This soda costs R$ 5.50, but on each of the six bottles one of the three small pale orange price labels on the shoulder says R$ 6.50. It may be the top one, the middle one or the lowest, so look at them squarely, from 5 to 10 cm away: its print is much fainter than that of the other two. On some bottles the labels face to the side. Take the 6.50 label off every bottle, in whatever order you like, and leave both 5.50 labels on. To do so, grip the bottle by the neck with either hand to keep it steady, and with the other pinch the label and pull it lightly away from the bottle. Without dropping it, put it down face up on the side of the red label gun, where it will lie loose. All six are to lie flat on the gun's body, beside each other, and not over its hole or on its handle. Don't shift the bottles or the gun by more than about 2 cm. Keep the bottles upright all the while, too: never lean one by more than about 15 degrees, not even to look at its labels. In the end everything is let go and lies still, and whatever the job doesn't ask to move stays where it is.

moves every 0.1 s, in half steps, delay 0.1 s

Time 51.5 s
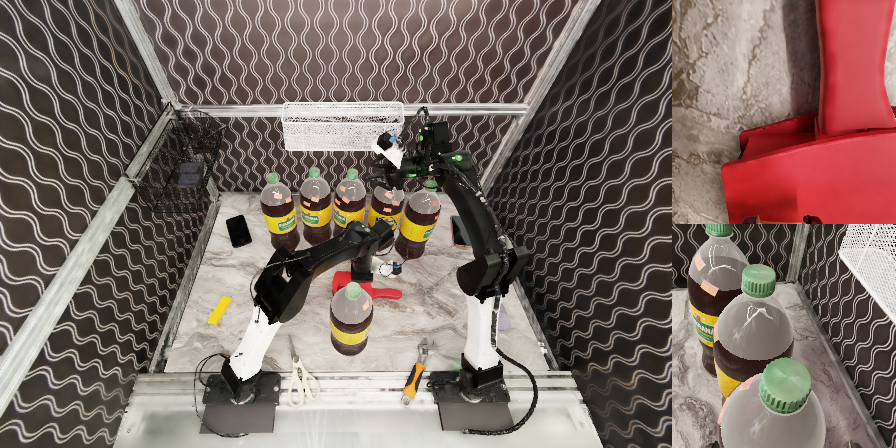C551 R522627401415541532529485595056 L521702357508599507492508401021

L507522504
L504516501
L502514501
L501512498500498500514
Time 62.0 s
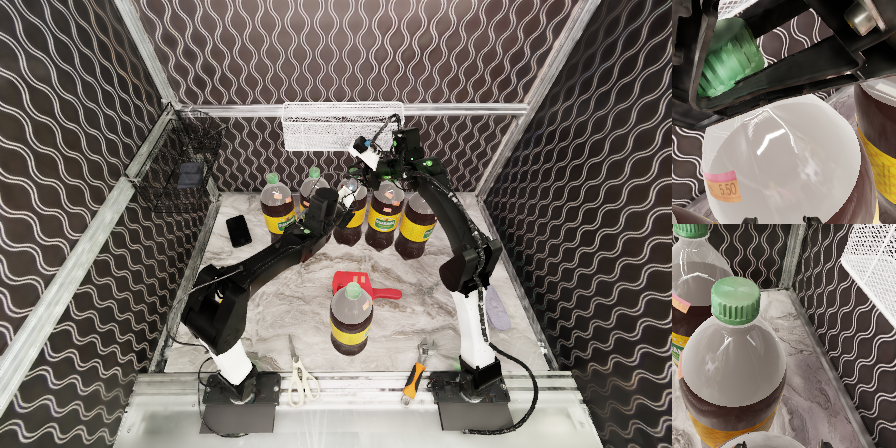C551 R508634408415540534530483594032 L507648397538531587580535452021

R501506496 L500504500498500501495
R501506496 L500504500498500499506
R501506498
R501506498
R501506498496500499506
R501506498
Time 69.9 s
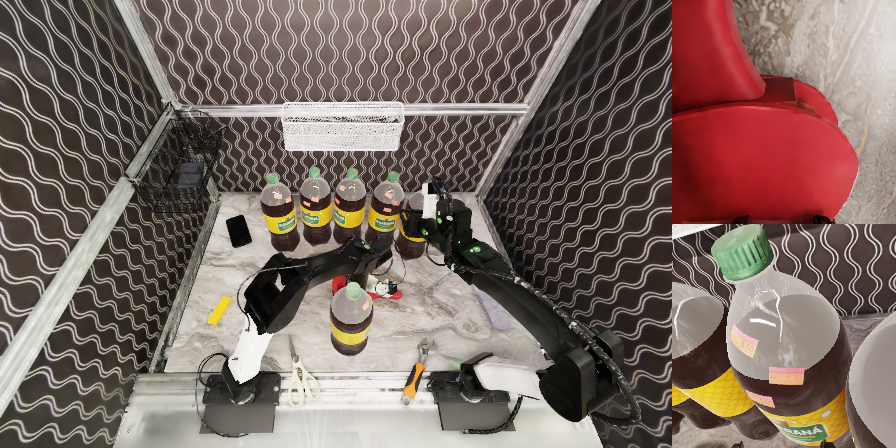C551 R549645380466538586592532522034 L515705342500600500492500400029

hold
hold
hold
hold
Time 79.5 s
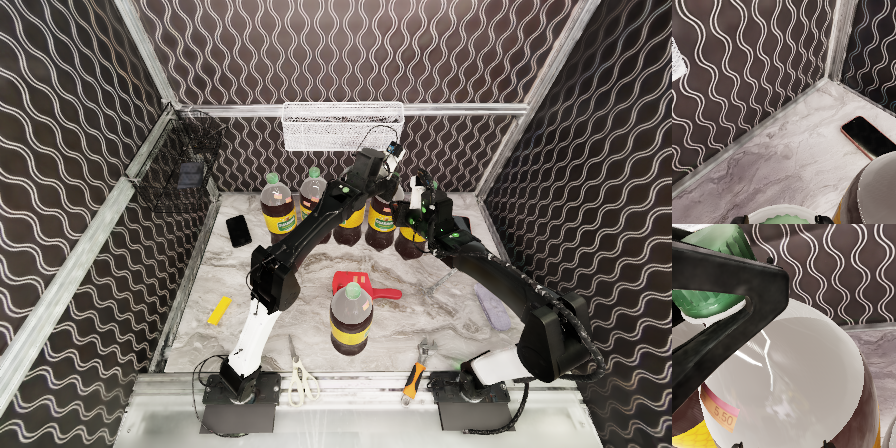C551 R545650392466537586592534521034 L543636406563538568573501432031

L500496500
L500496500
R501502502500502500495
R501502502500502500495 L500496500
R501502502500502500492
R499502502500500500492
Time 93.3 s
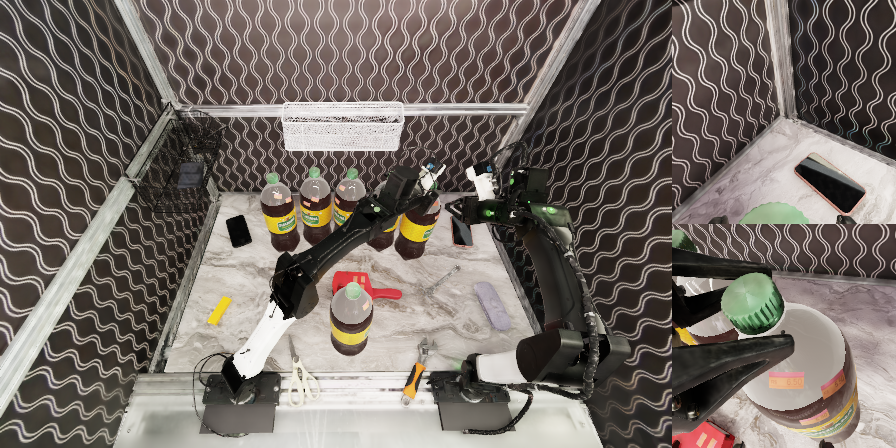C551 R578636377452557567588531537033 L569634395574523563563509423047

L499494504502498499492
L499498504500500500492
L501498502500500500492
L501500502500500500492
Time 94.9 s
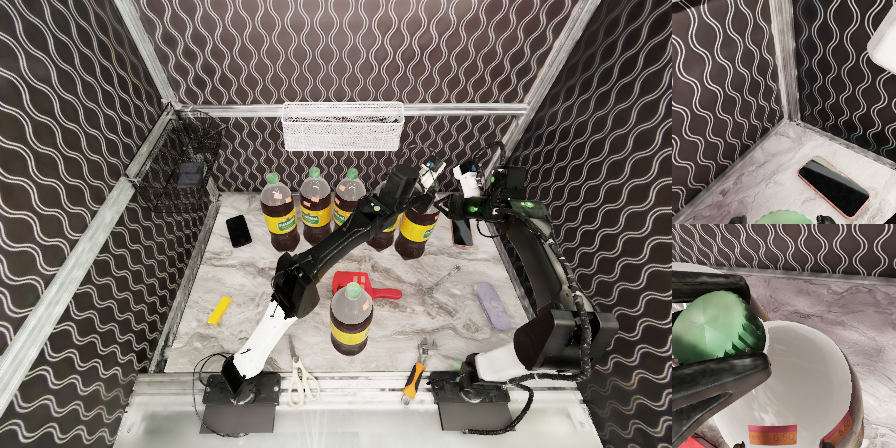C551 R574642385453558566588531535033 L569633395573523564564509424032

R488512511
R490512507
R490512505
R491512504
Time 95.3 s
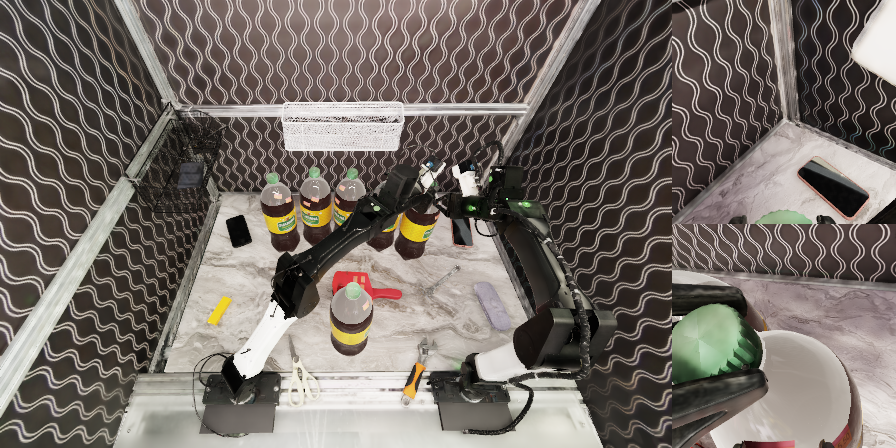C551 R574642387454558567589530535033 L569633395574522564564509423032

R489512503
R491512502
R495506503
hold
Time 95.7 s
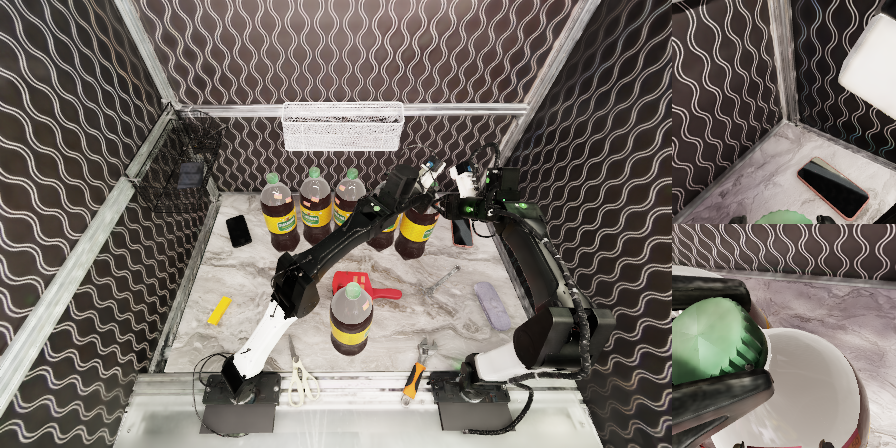C551 R572644387453558567588531535033 L569633396574522564564509423032

hold
hold
R500500500499500502495
R500502500499500502495
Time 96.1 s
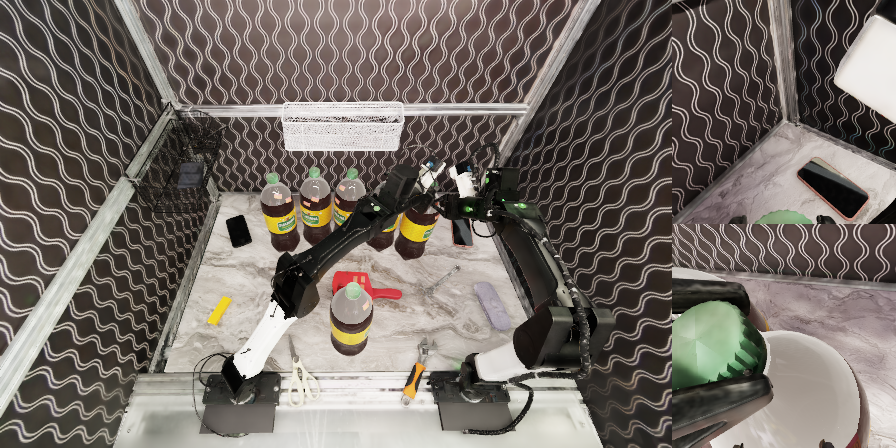C551 R572644387453557567588531536033 L569633396574522564564509423032

R500502500499500502492
R500502500500500500492
R502502501500500500492
R504504501501502498492
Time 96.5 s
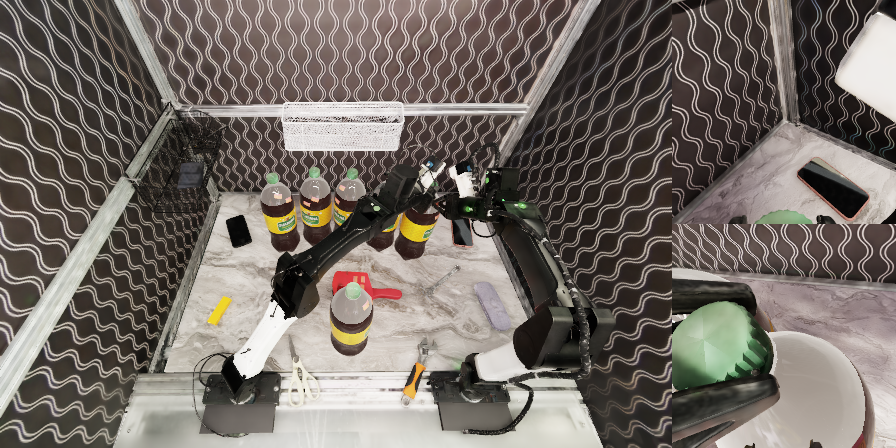C551 R572644387452557567588532536023 L569633396574522564564509423032

R504504501499502498492
R504504501499502498492
R502504501498502499495
R502504501498500499506
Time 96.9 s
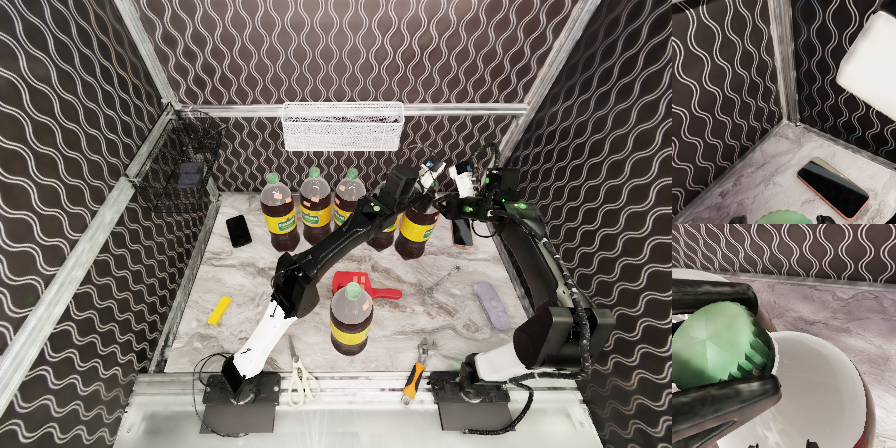C551 R572643387452556567588532536021 L569633396574522564564509423032

R502504501
R502504501
R502504501
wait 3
R503500497
R506496493
R508492488
R509488482
R517478470
R526468460
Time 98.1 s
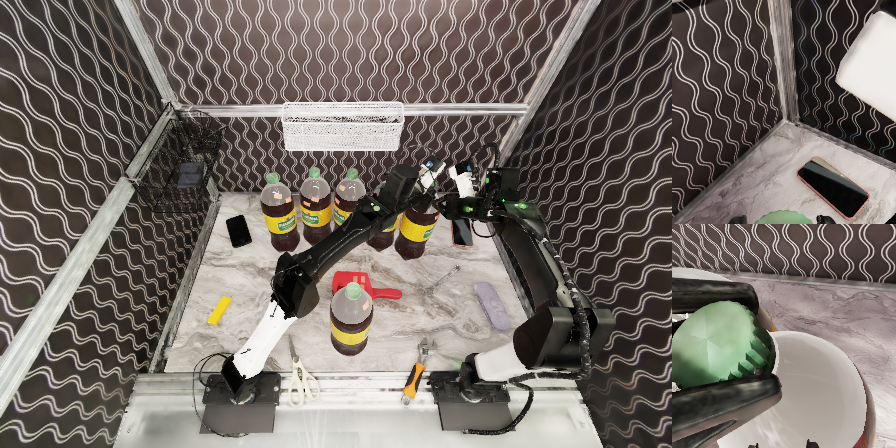C551 R572643387452557567587531537021 L569633395574522564564509423032

R534460447
R538452440
R521446444 L500500500500500500524
R504436449510494501500 L500500500500500500524
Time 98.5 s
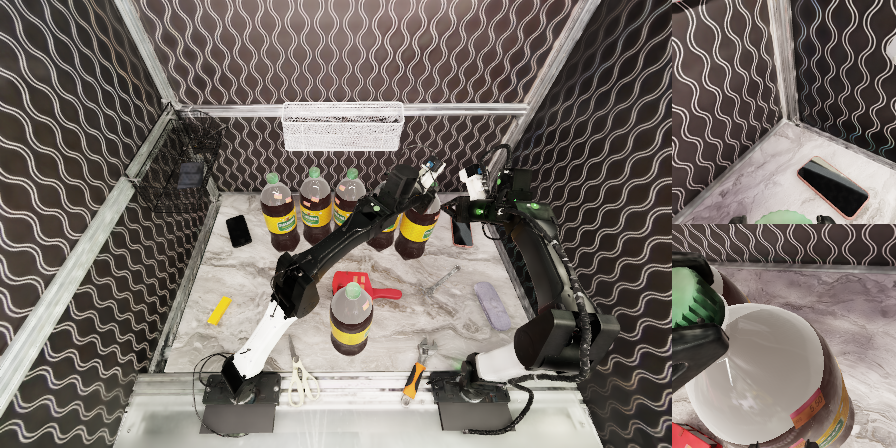C551 R579644383455561565589532531021 L569634395574523564563509423037

R493442460512492503500 L499496502501498498515
R488450469512492503500 L498478508504498493500
R486456475511492505500 L497474512505496491500
R486456477511492505500 L497474512505496491500
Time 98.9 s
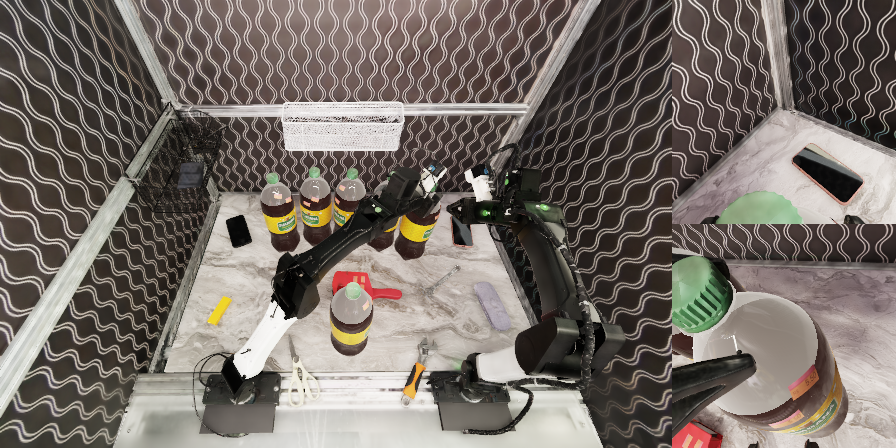C551 R580642380456561566590531531021 L569637394574527562562510422056

R485454479512492503500 L497474510505496491500
R485454479513492504500 L497476510505496491500
R489458482512492503500 L498480506504498493500
R491470489510494503500 L498486506504498495500
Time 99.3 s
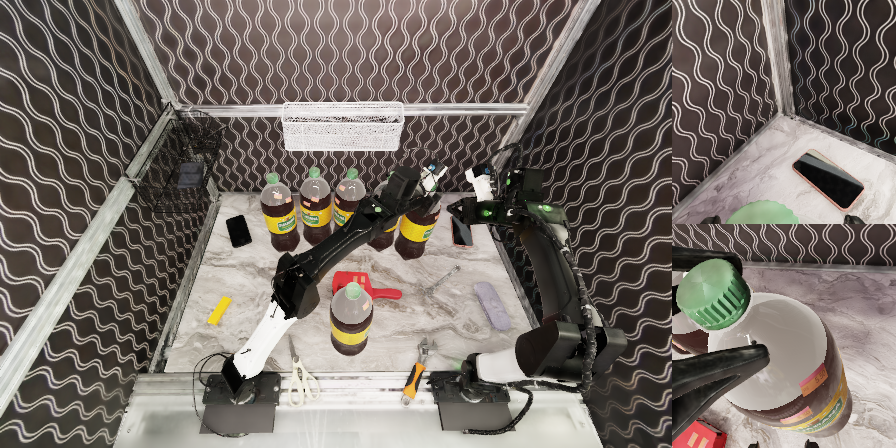C551 R579639378454559566589531533021 L570635394574524562562510422056

R497486497 L499492504
L498496501
R501506502
R501508502
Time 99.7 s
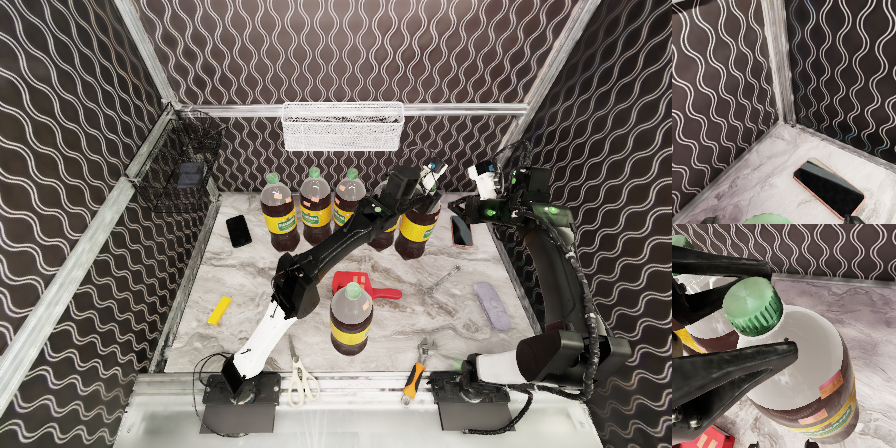C551 R578635377452556567588531537021 L570633394575522563562509422056

R501508502 L498506499
R501508502 L498506499
R501506502 L498506499
R501506502 L498506499
R501506502 L498506499
R501506502
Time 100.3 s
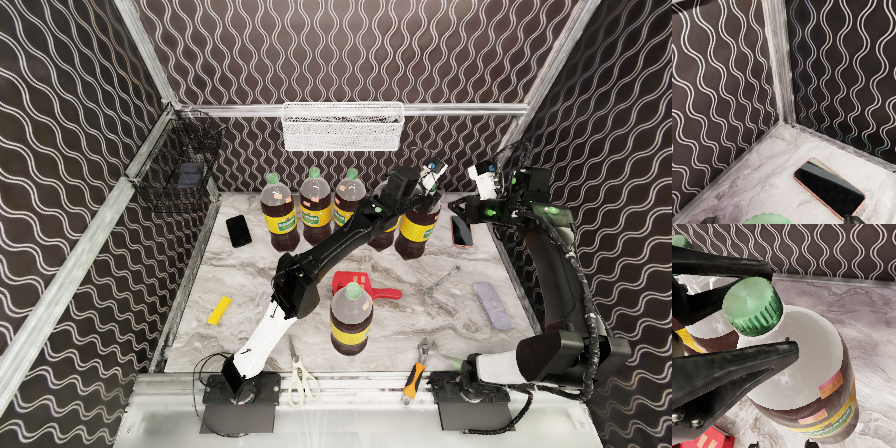C551 R578635377452556567588531537021 L570634394575522563563509423056

R501506502
R501506502 L498494499
R501506502 L498492499
R501506502 L499492498
R501506502 L499492498
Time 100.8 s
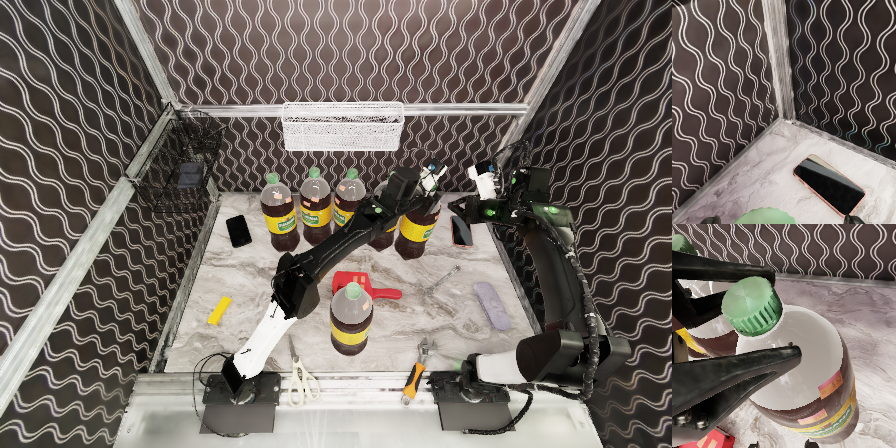C551 R578635377452556567588531537021 L570635394574523563563509422056

R501504502 L498492499
L498494499
hold
hold
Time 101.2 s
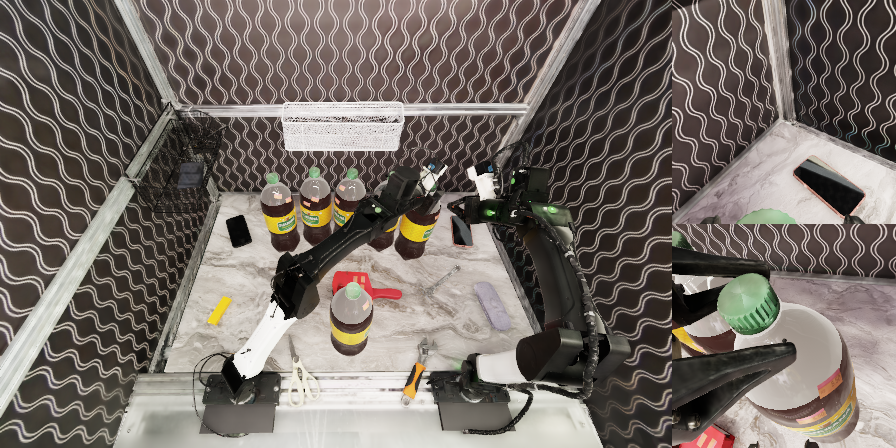C551 R578636377452557567588531536021 L570634394575522563563509423056

hold
L490494491
L482490484
L463482468
L452470459
R490506493496494499500 L437456459503498497500
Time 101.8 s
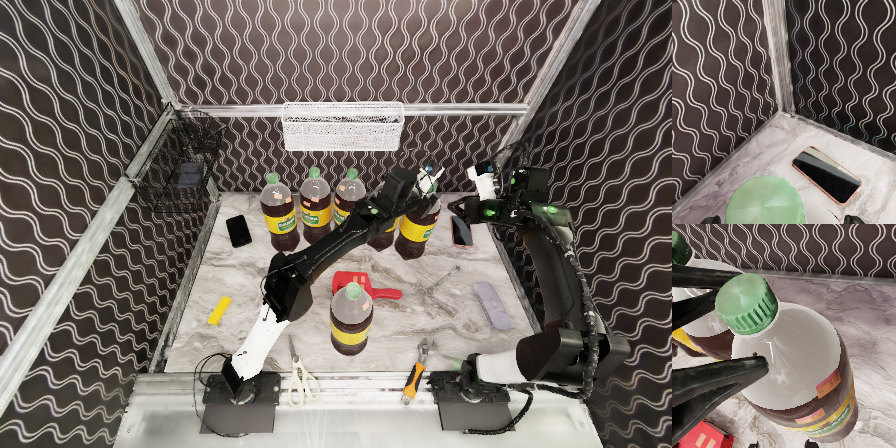C551 R578636377452557567588531536021 L566634391574525562562509422056

R479512486495488496500 L429442465504496495500
R452536473489472480500 L408442486502492494500
R426558460485460466500 L393456502499490498500
R405580447478448454500 L373476513494486500500
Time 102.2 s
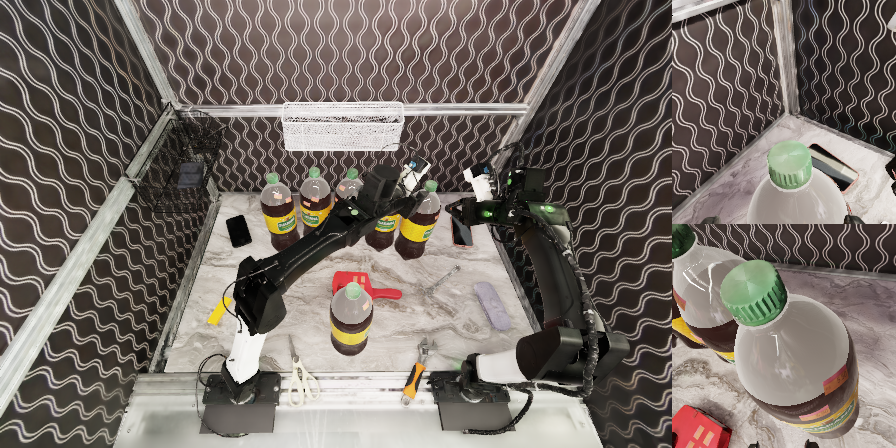C551 R575639376451560563587528541021 L552623385573522565565509424056

R405590441476446447500 L366492515489484503500
R407600435473444444500 L361508505484484504500
R406606431471442443500 L359514498482486505500
R405604426472436440500 L360524486480486505500
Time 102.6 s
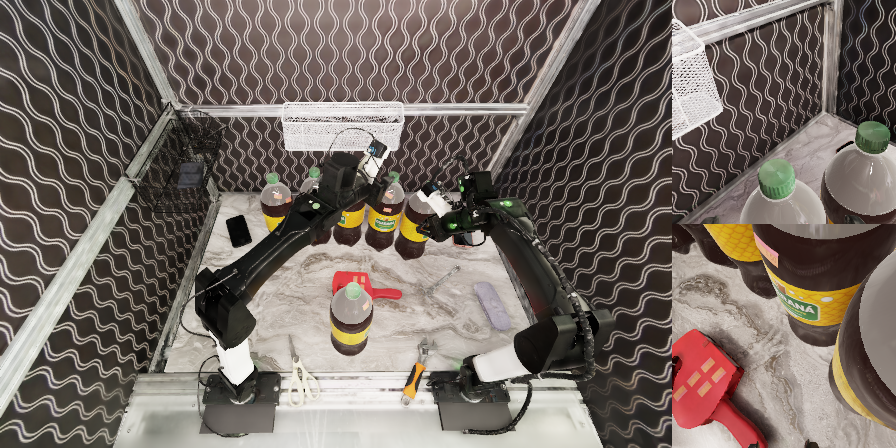C551 R557653368452579538575515564021 L527615387565521573574508433056

R406602422474434434500 L362528480480486503500
R412594422479430429500 L379536471480488503500
R418586424486428427500 L394542469480490503500
R432576428491430433500 L421544473480492503500
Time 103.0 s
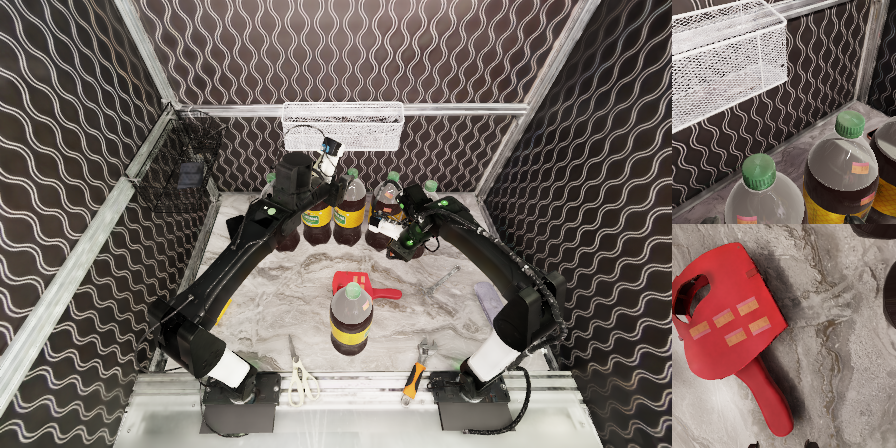C551 R537671357470595512549505587021 L501613384556524580581505442056

R441568431495434438500 L438548478480494503500
R460556438495448455500 L463548485483498501500
R473546444495460467500 L478550491485500502500
R489530459494476479500 L494546498487502502500
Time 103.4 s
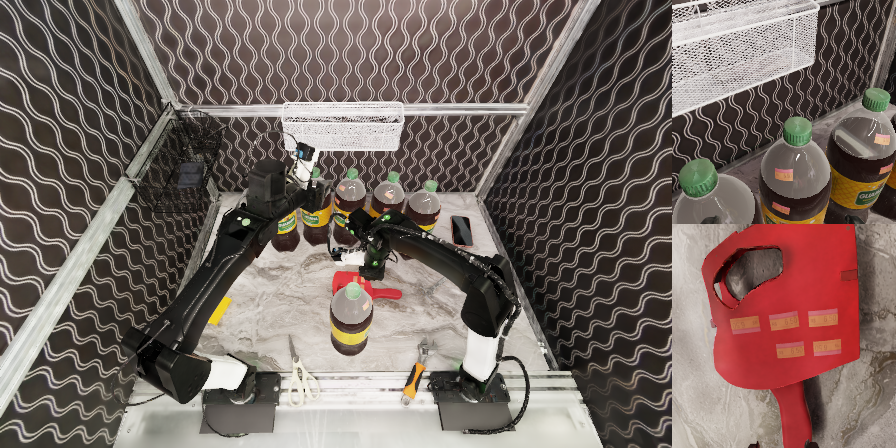C551 R523683347493600503517498598021 L489614379551526582585502447056

R497520468493484488500 L503540503487504502500
R504512478494492492500 L507534504489504503500
R508510479494494492500 L507534504489504503500
R509508482494496492500 L507532506489502501500
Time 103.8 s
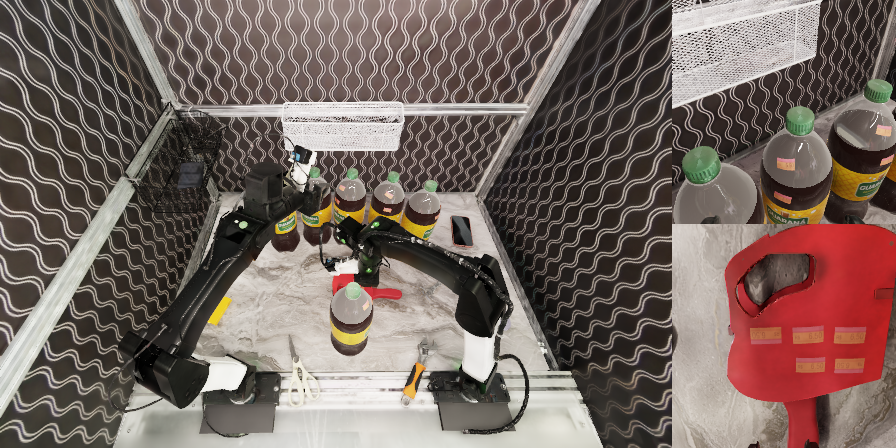C551 R521686345496600503511498599021 L488615378551527582585502447056

R509506482494496492500 L507532506489502501500
R509506482494496492500 L507530506491502502500
R509506482494496492500 L506526508493502502500
R509506484494496492500 L506522508493502502500
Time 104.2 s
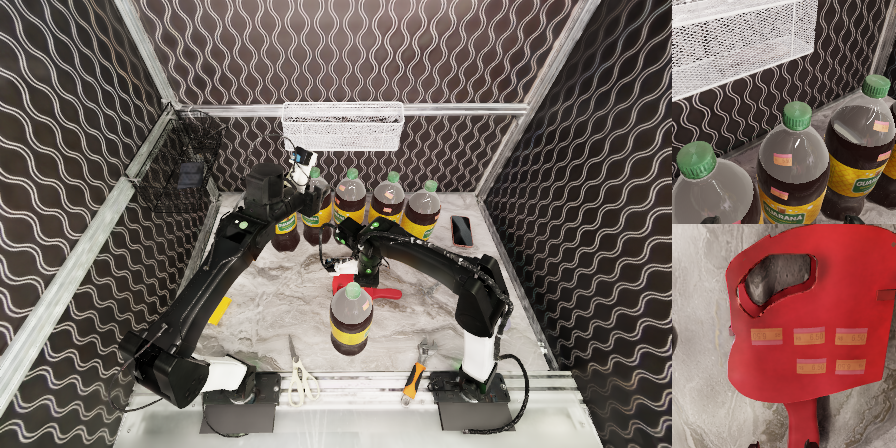C551 R520686345496600503510498599021 L489616378552528581584501446056

R510504486493498494500 L504516507
R509504490495498494500 L503510505
R506502493
R503500497 L500494500
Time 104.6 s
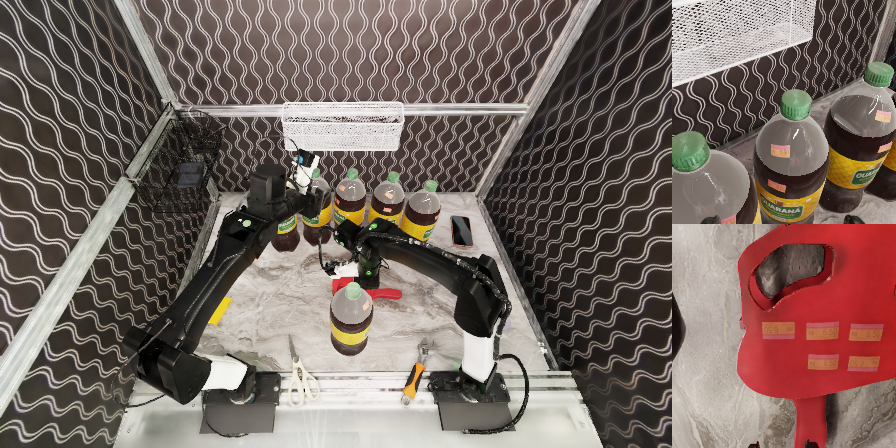C551 R521686343499600500509500600021 L489619379552532579584500445056

L500494500
L500494500
L500494500
L500494500
L500494500
L500494500
L500494500
L500494500
R499510502 L500494500
R499522502 L500496500
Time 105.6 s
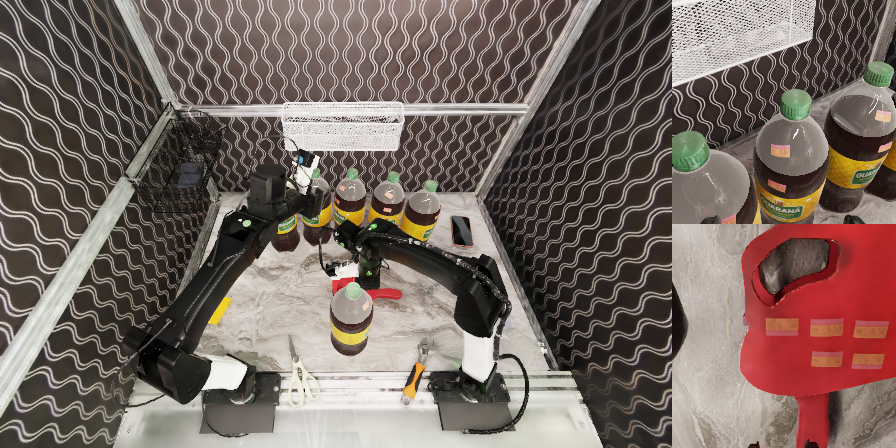C551 R522687343500600500508500600021 L489619379552532579584500445056

R497548503 L500496500
R492566506 L500496500
R488570511505500506500 L500496500
R483566514506500508500 L500496500
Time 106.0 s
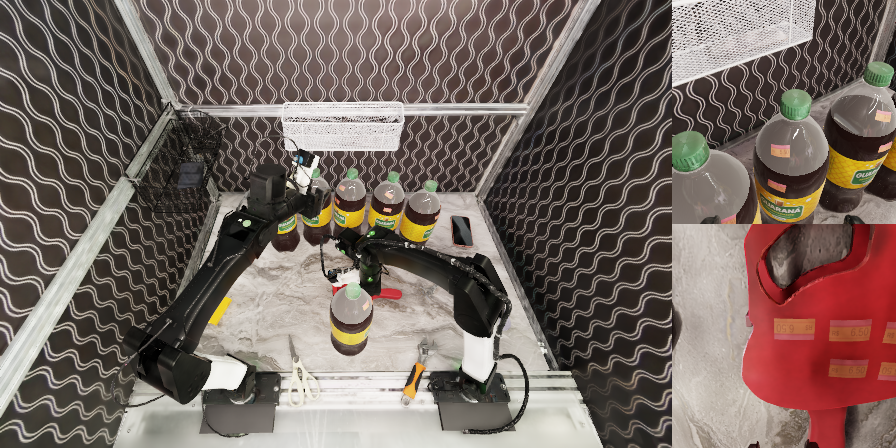C551 R524695341503600497508502600021 L489619379552532579584500445056

R478550519506500508500 L500496500
R480538519506500508500
R480526517506500508500
R486520513504500507500
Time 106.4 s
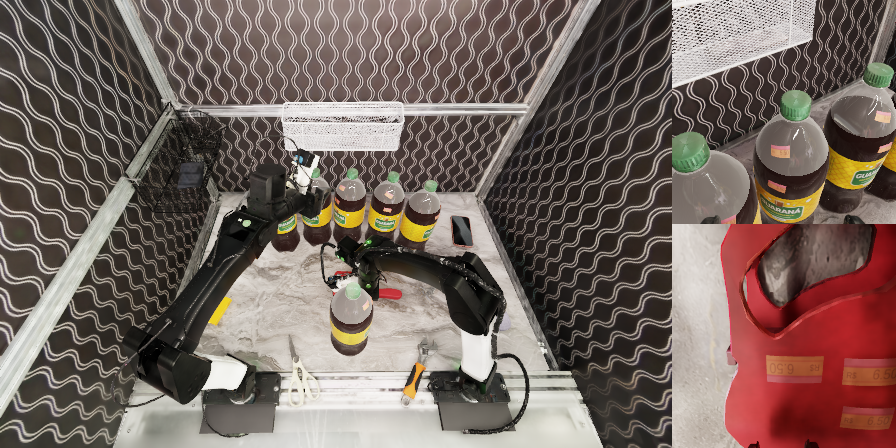C551 R523703341502600498508502600021 L489619379552531579584500445056

R488512511505500506500
R489508509503502505500
R491504508503502505514
R494504507501502502508
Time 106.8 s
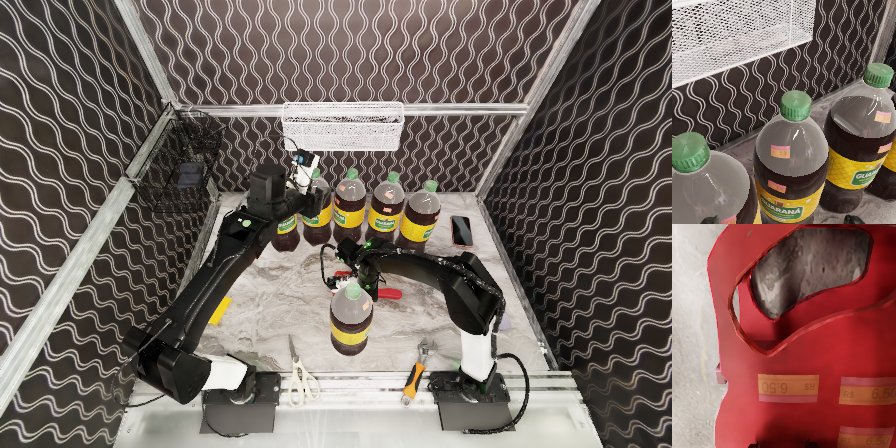C551 R523705342501600499508501600023 L489619379552531579584500445056

R494502507
R494502507
R494500507
R494498507
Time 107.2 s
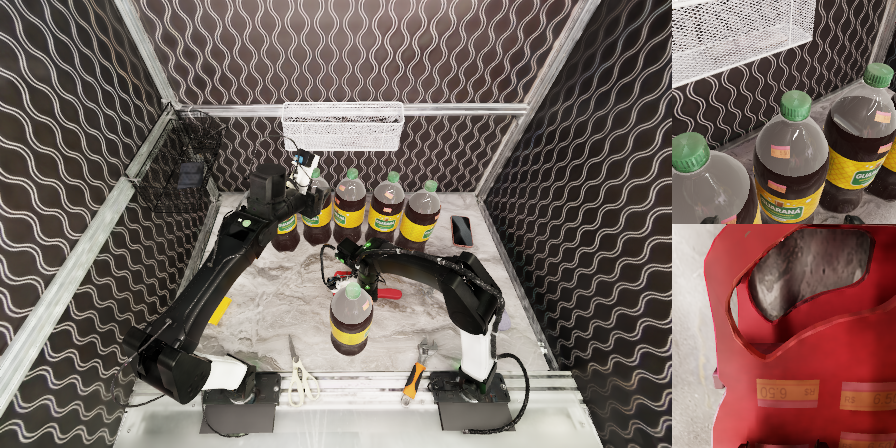C551 R523705342501600499508501600029 L489619379552531579584500445056

R494498507
R494498507
R494498505
R497498503
hold
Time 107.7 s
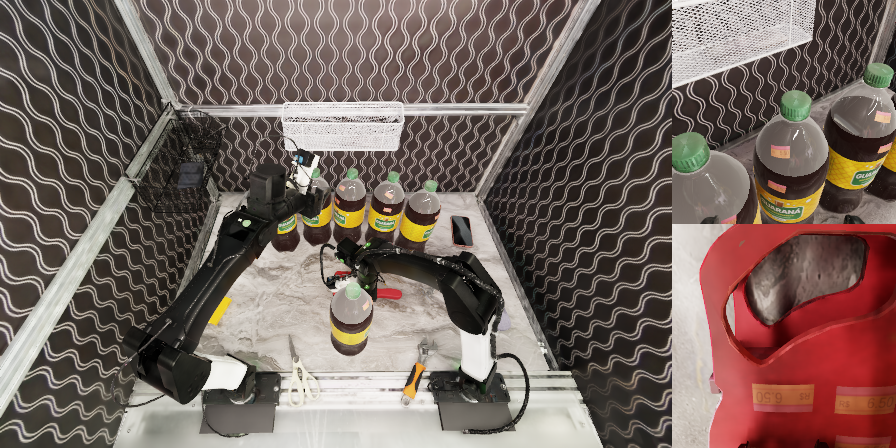C551 R522705342500600500508500600029 L489619379552531579584500445056

hold
hold
R500486500
R500472500
R500454500
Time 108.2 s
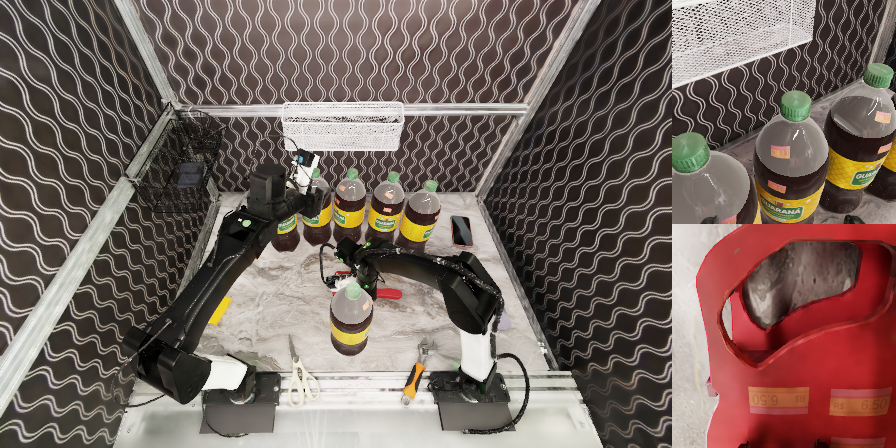C551 R521705343499600500508500600029 L489619379552531579584500445056

R507442498
R512432503
R516426511
R520422516495498496527
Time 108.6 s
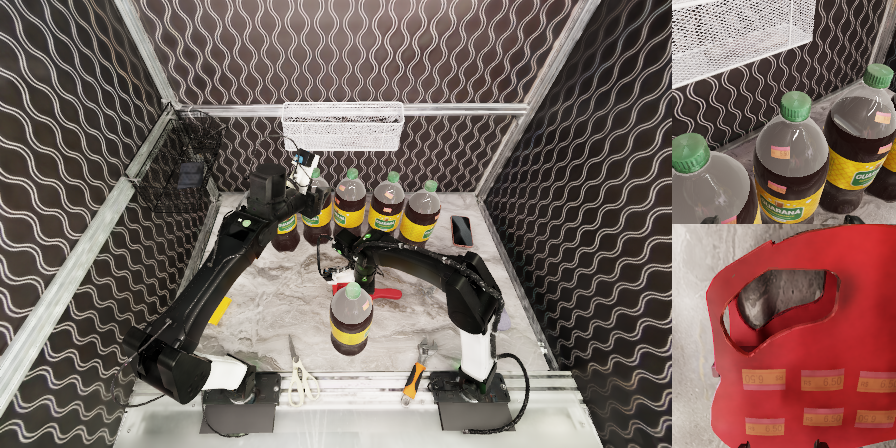C551 R519696345497600502508498600029 L489619379552531579584500445056

R527426521493498494527
R533450510490496491515
R532468499488496490500
R527488485488494490500
